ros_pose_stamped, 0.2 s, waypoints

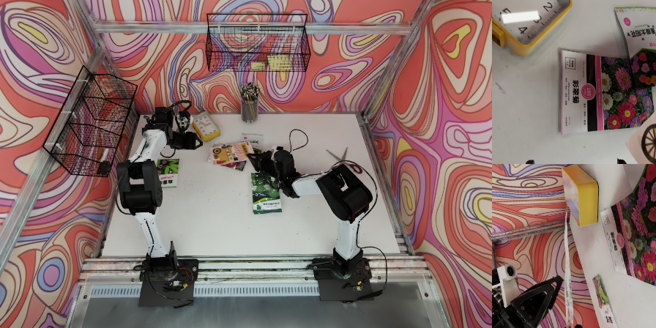R 409 15 116, 66 71 -24, -27 -8 -96, 4. L 468 239 125, 41 -49 -77, -30 -87 40, 47. Camera -192 39 985, 54 -1 -84, -1 -100 0
right_pose: {position: {x: 0.4094, y: 0.0152, z: 0.1164}, orientation: {x: -0.710, y: 0.339, z: -0.184, w: 0.588}}
right_gripper: {position: 0.0036}
left_pose: {position: {x: 0.4678, y: 0.2386, z: 0.1254}, orientation: {x: 0.935, y: -0.100, z: 0.243, w: 0.238}}
left_gripper: {position: 0.0469}

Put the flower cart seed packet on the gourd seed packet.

right_pose: {position: {x: 0.4033, y: -0.0117, z: 0.1437}, orientation: {x: -0.704, y: 0.260, z: -0.147, w: 0.644}}
right_gripper: {position: 0.0000}
left_pose: {position: {x: 0.4541, y: 0.2160, z: 0.1406}, orientation: {x: 0.927, y: -0.075, z: 0.205, w: 0.306}}
